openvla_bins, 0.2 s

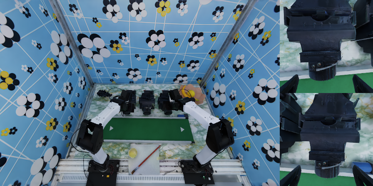R 237 106 930, -6 18 98, 100 0 6, 91. L -105 122 926, 8 24 97, 100 4 -9, 92. Camera 923, 0 -62 -78

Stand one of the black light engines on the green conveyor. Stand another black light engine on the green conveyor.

128 128 128 128 128 128 254 128 128 128 128 128 128 255
